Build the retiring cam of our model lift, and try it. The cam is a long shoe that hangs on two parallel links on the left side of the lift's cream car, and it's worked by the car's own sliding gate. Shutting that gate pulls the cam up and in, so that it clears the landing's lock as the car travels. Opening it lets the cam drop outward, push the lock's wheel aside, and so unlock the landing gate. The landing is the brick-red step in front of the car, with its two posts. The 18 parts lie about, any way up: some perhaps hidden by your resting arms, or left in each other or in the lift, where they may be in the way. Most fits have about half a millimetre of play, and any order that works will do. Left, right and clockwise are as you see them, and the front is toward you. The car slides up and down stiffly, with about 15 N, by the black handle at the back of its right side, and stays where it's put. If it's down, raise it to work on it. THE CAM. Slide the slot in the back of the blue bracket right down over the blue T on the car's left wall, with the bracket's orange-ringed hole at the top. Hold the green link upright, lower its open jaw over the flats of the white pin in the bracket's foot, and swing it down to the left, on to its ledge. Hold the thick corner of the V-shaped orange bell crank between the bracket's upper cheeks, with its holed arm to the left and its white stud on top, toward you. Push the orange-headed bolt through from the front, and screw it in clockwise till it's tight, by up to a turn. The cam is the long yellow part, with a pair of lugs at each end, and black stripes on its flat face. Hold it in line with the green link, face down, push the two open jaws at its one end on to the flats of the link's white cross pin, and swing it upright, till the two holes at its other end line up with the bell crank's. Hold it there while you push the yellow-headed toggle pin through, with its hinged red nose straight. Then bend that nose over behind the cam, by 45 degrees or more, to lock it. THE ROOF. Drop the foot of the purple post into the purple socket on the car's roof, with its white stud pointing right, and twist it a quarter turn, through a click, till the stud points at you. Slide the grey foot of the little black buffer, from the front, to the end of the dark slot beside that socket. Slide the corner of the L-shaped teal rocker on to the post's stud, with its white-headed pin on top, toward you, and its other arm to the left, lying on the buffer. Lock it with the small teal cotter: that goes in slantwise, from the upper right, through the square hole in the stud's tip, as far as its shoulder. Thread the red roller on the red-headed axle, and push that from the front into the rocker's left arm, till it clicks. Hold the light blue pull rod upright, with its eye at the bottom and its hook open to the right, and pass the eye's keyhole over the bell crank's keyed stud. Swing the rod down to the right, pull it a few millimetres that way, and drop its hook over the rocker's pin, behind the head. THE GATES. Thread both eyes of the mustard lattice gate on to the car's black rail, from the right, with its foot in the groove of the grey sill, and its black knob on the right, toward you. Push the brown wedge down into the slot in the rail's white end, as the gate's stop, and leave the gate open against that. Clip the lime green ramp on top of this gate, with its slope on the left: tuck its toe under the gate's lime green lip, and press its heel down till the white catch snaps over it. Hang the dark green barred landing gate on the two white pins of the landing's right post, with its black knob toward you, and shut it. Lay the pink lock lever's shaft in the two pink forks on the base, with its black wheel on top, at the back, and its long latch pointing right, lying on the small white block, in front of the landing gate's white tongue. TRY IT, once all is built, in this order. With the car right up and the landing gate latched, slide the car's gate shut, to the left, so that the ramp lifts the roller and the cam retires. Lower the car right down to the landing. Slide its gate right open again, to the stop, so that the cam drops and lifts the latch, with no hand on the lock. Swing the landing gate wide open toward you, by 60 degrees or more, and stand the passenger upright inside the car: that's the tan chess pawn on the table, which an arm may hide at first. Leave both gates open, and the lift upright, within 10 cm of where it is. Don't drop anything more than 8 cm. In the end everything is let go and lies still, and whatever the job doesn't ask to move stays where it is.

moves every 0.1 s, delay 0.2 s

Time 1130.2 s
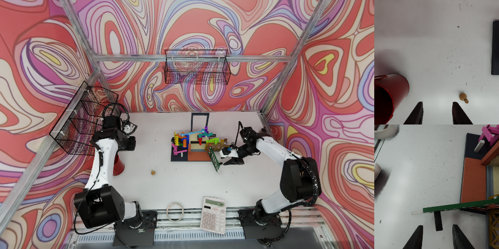C551 R549691343429570494483491598033 L427675358505592540600495500033

R473484472496501510500
R470488476495501510500
R465490478495500511500
R461491478495499512500
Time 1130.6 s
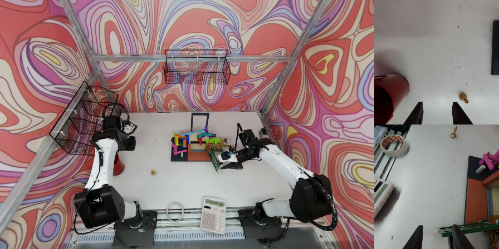C551 R542684333424565493481489598033 L427675358505592540600495500033

R457497488496500510500
R455504499496500509500
R453509506497501507500
R454517510497501506500
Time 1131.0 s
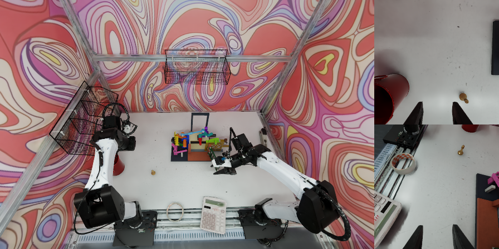C551 R529682326420559488478489597033 L427675358505592540600495500033

R455522511498501504500
R456523513500502503500
R456524512501502503500
R455523511502503504500
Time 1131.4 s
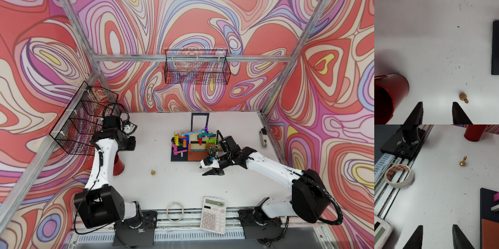C551 R516688327419556483475492596033 L427675358505592540600495500033

R455522510503503504500
R454520509503503505500
R454518508503504506500
R452515509504504507500
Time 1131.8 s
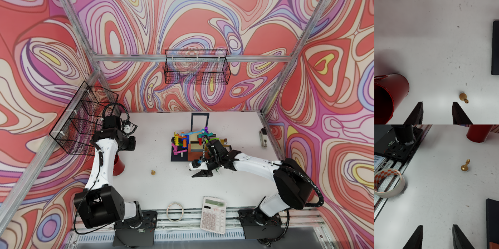C551 R504696327419555482473492596033 L427675358505592540600495500033

R450511511504506510500
R447507513503507512500
R448505514502508513500
R448503518501510514500
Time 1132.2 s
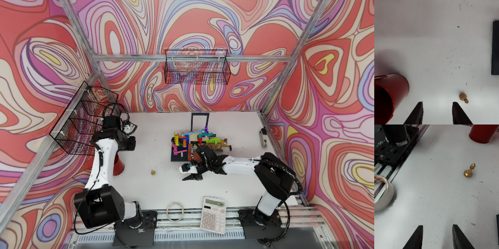C551 R491704326417553483474491596033 L427675358505592540600495500033

R448502520499511516500
R450501521498511517500
R455501521496512517500
R461499520496511517500
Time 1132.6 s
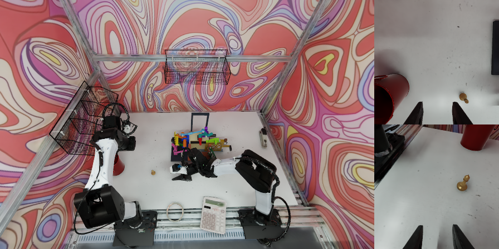C551 R477709330412545487482491598033 L427675358505592540600495500033

R467496519496510516500
R473495517497509515500
R480494512498507512500
R483495509498506511500
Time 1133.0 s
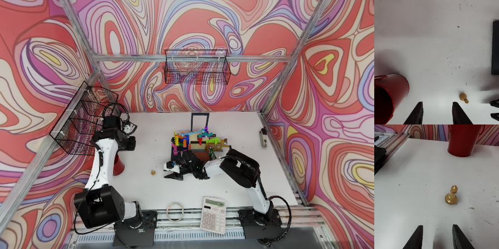C551 R468712335407535493491495599033 L427675358505592540600495500033

R485497507498505510500
R486499507498505510500
R488502507498505509500
R489501506498505509500
